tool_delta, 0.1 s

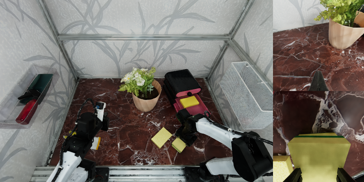R 281 842 310, 0 100 -1, 68 -1 -73, 54. L -168 675 394, 27 43 86, 95 -1 -30, 0. Camera 882, 0 77 64, 100 0 0

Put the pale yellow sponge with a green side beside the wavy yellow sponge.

R500500500500500500528
